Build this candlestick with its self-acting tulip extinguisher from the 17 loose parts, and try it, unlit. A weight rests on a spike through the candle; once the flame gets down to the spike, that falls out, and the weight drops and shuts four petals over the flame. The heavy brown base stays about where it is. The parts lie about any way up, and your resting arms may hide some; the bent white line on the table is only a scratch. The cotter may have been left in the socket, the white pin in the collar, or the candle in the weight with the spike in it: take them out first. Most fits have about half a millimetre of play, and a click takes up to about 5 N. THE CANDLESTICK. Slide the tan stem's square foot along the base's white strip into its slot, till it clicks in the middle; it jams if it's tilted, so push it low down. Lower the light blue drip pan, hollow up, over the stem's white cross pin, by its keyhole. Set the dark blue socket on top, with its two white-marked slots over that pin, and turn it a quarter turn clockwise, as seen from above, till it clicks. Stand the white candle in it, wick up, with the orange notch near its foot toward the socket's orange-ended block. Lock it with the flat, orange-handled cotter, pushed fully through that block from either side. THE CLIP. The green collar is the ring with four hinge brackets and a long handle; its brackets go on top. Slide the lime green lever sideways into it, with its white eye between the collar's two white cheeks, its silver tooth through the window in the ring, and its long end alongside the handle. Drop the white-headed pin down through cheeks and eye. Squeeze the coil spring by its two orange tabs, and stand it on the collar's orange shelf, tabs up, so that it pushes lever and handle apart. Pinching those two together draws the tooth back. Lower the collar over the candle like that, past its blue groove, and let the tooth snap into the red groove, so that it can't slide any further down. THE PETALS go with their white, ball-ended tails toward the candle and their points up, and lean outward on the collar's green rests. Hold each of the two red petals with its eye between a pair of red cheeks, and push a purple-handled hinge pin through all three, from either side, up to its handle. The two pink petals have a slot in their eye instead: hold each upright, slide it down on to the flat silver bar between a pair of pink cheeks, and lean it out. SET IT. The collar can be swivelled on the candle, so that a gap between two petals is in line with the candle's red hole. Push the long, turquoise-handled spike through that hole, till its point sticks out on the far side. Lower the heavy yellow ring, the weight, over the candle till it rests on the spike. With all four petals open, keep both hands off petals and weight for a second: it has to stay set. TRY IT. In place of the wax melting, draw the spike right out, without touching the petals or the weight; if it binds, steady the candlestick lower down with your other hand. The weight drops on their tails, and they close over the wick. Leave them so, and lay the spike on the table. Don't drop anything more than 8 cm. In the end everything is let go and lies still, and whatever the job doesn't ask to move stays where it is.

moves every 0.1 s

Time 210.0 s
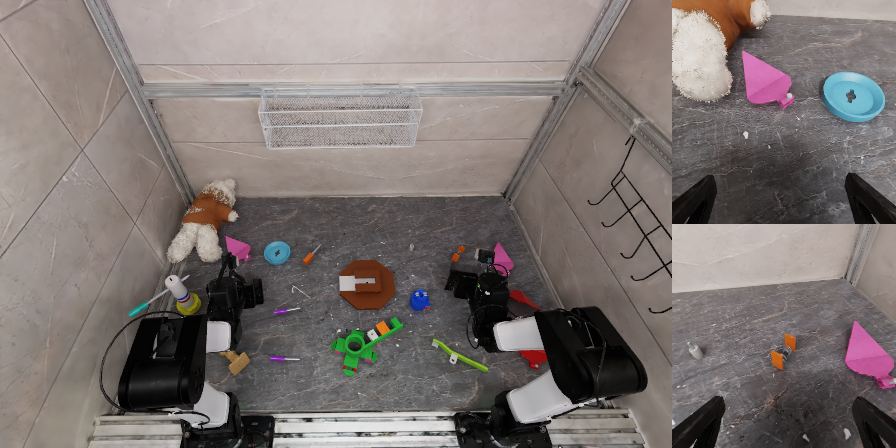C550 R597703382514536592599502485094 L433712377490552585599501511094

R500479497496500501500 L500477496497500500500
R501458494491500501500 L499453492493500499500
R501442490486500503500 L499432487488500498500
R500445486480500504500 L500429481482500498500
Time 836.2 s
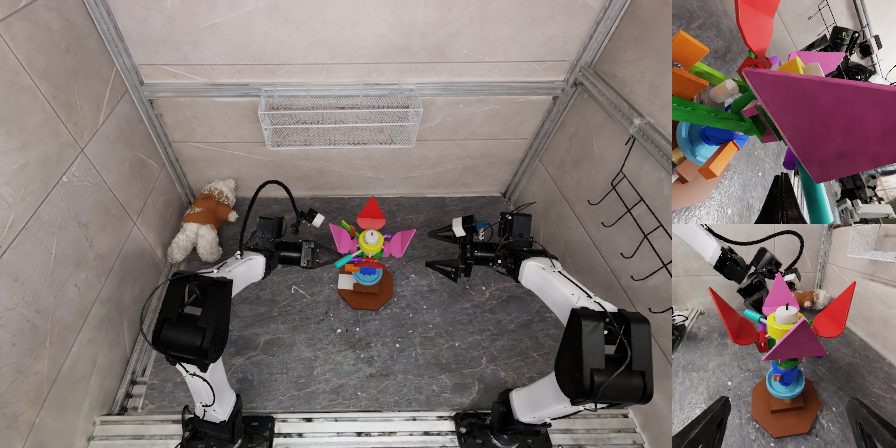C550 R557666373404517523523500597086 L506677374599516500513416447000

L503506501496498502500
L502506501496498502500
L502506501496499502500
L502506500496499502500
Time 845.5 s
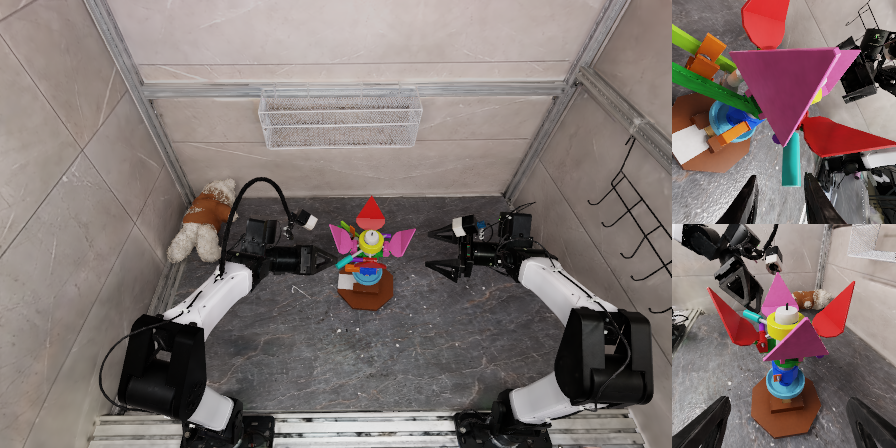C550 R557666373404517523523500597086 L501672368591536521542426447033

L498488500504499499500
L499493500
hold
hold
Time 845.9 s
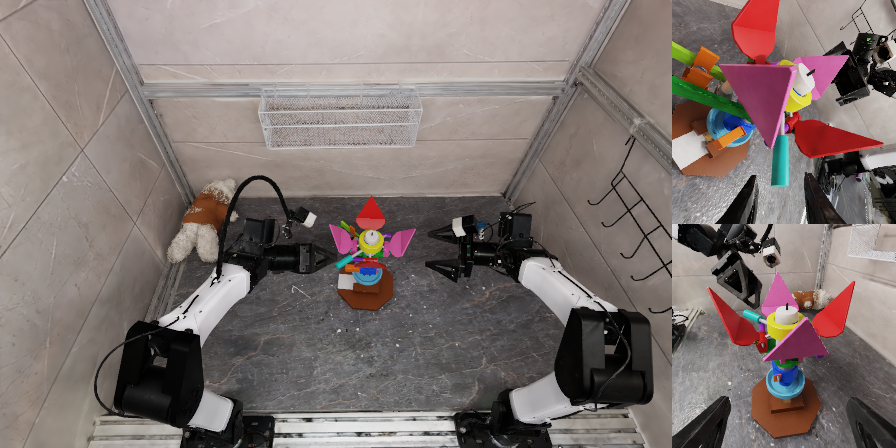C550 R557666373404517523523500597086 L501669368591535523542427445033

hold
hold
hold
hold
hold
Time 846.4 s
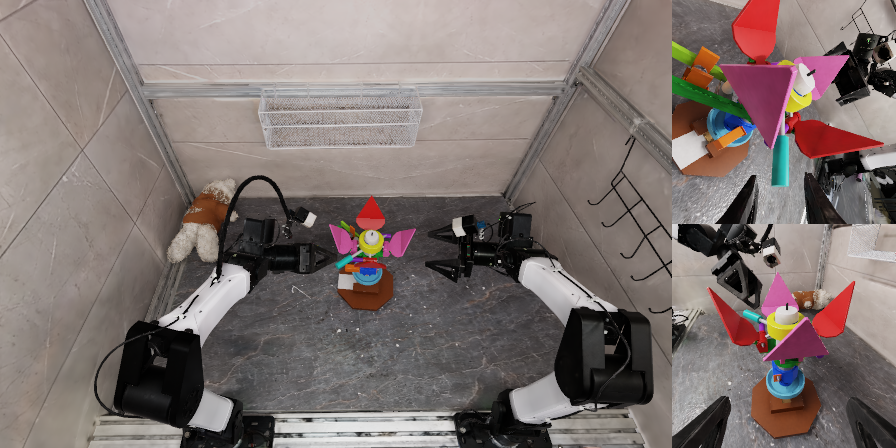C550 R557666373404517523523500597086 L501669368591535523542427445033

hold
hold
hold
hold
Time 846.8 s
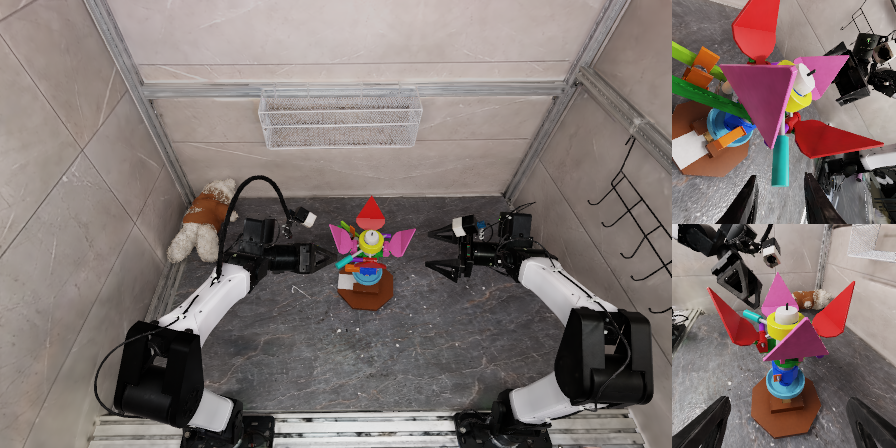C550 R557666373404517523523500597086 L501669368591535523542427445033

hold
hold
hold
L501504497505499502500
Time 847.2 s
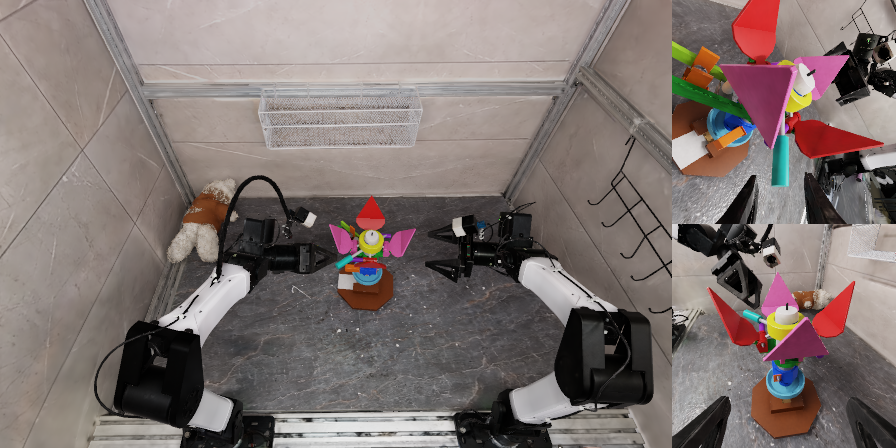C550 R557666373404517523523500597086 L501669368591535523542427445033

L502506494511498504500
L503507492516497506500
L505503493521497507500
L508500500518498505500
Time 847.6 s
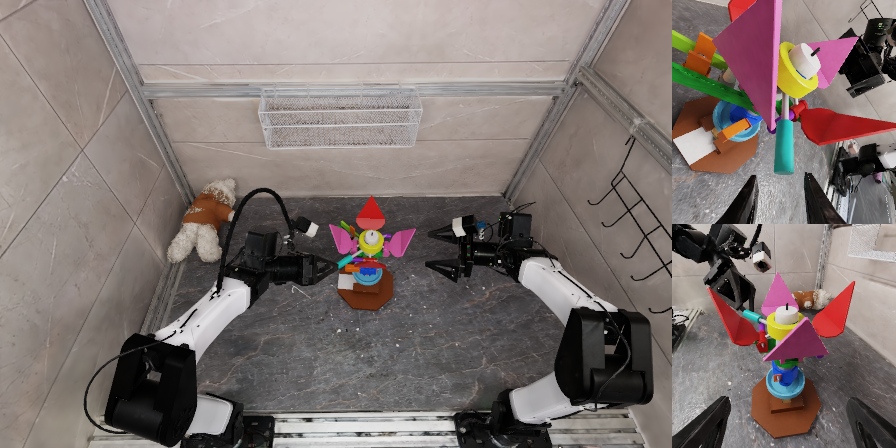C550 R557666373404517523523500597086 L501673364588537529547435440033

L508499505513498503500
L509500508508499501500
L506501506505500501500
L507504505503500501500
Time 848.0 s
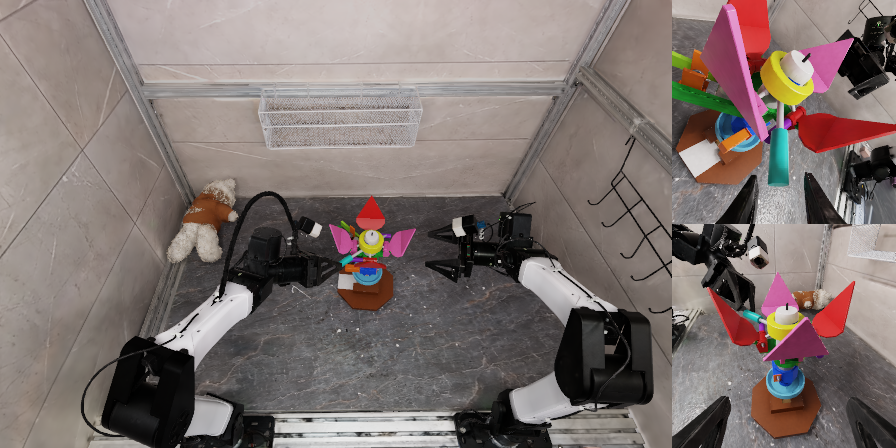C550 R557666373404517523523500597086 L503672365587536533549441435033

L508506505
L511508505
L510508505
L507506504
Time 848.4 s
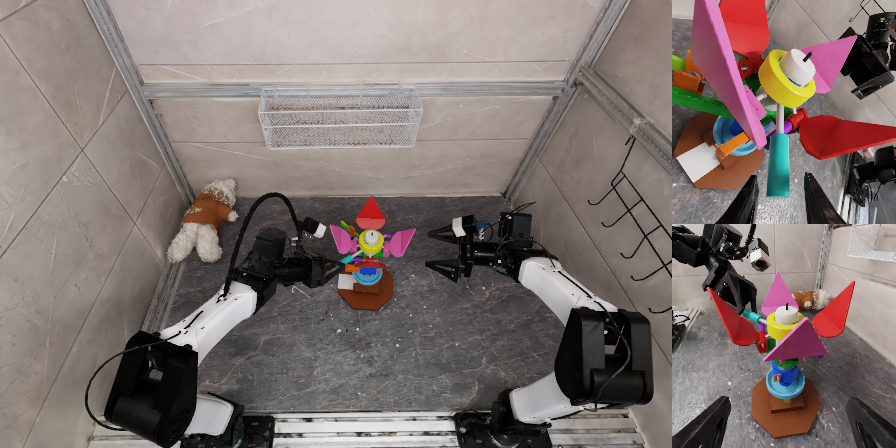C550 R557666373404517523523500597086 L505673366587536533549442435033

L504504504
L503504503
L503504502
L503504502
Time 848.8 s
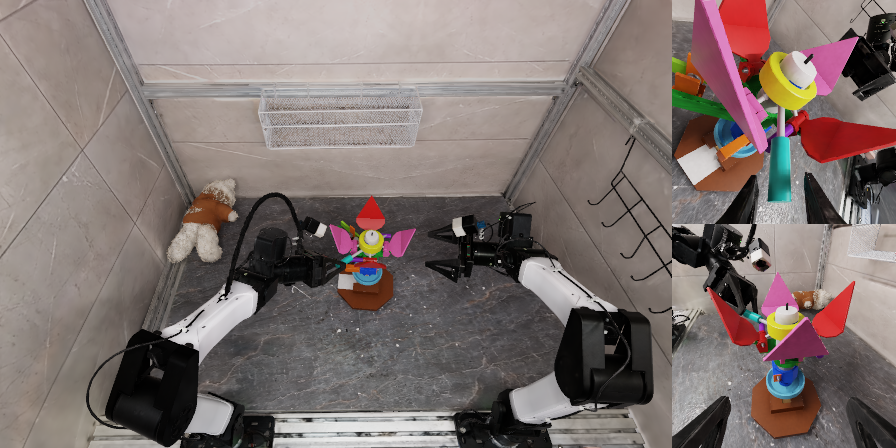C550 R557666373404517523523500597086 L505674367587536533549443434033

L503504502
L502503501
hold
hold
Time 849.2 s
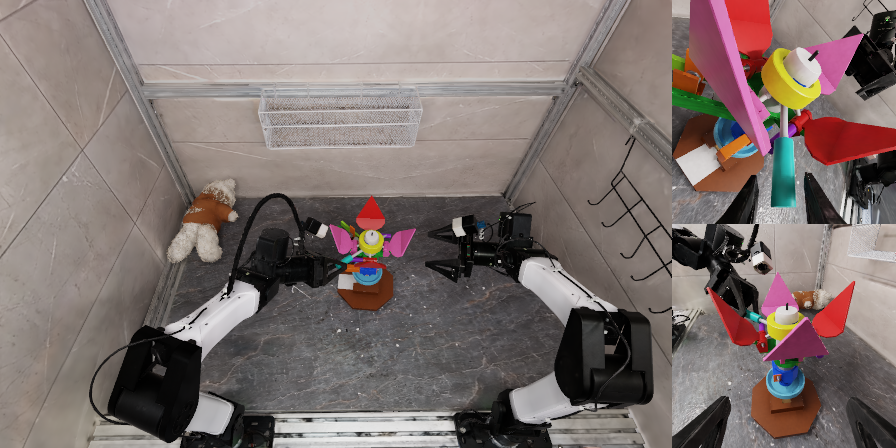C550 R557666373404517523523500597086 L506675367587536533549442435033

hold
L500499500500500500467
L500499500500500500467
L500500500500500500486
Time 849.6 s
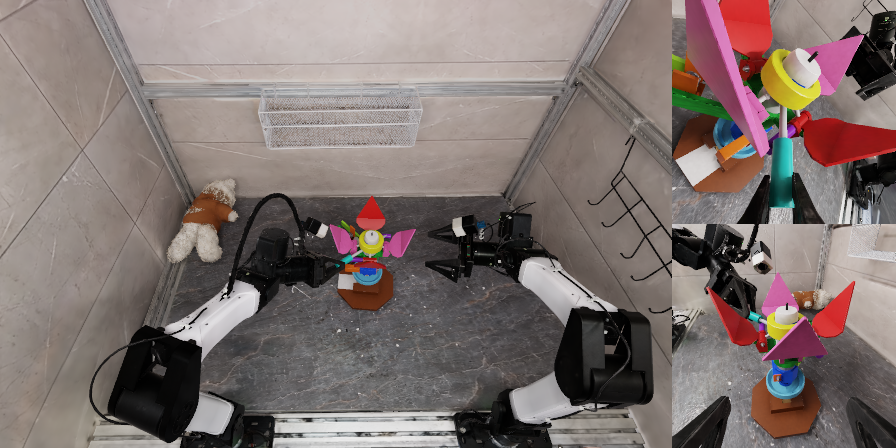C550 R557666373404517523523500597086 L506675367587536533549442435015

L500499500500500500486
L500500500500500500486
hold
L497500499
L494500498
L492500497
L491500494
L490500492
L489501491500501499490
L489501490
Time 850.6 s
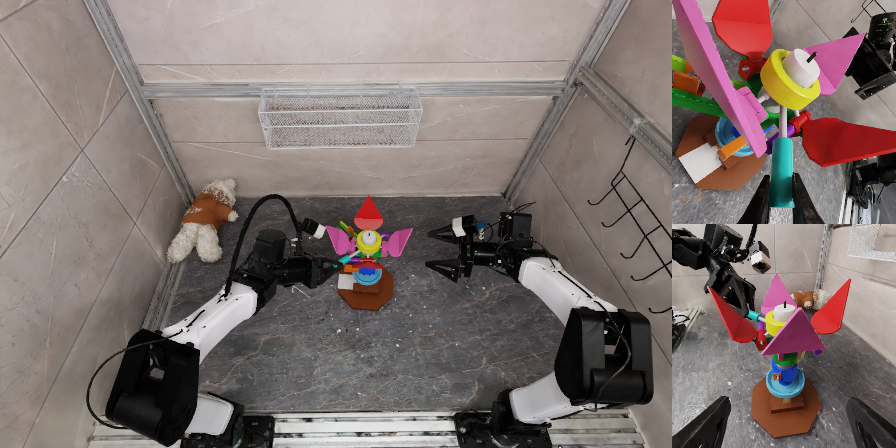C550 R557666373404517523523500597086 L504674366587536534549442435015

L489502489
L489502489500502499490
L489502489
L489502489
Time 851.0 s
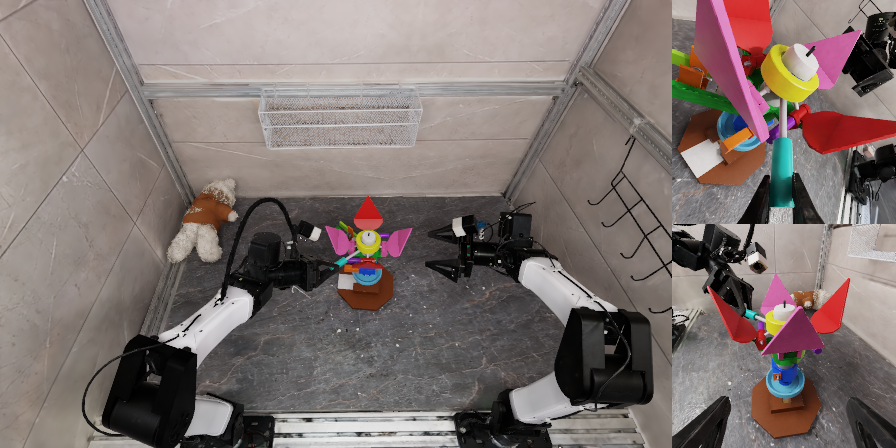C550 R557666373404517523523500597086 L503675365588534534548442434015

L490501489
L489501488
L489501488
L489501488
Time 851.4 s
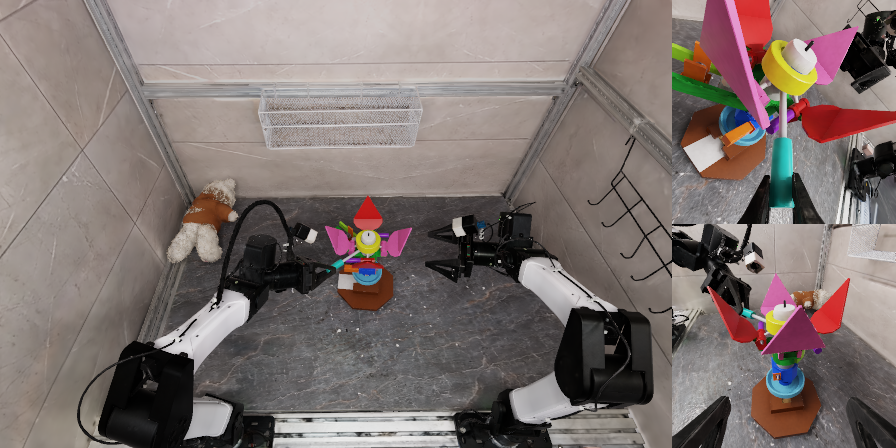C550 R557666373404517523523500597086 L500675363588534534548442434015

L489501489
L489501488
L489501488
L489501488
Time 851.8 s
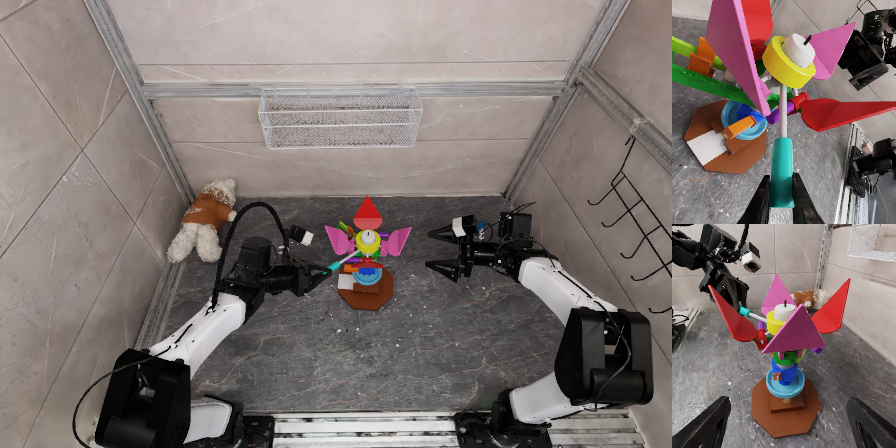C550 R557666373404517523523500597086 L498675362588534534548442434015

L490501488
L490501489
L489501488
L489501488
